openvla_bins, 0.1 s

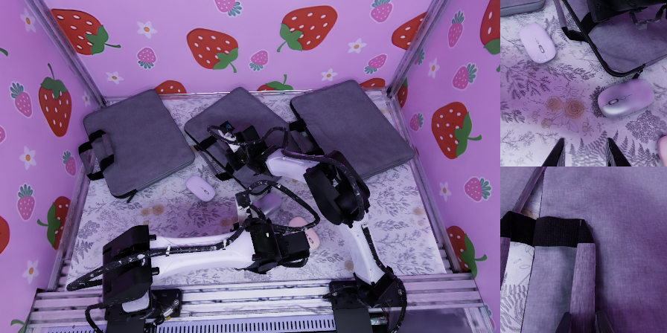R -64 -51 1023, -50 -13 86, 73 -60 33, 19. L -7 148 804, -18 -25 95, 96 -28 11, 33. Camera 910, -2 -49 -87

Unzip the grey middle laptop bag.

125 126 129 128 132 133 0 128 128 128 128 128 128 88
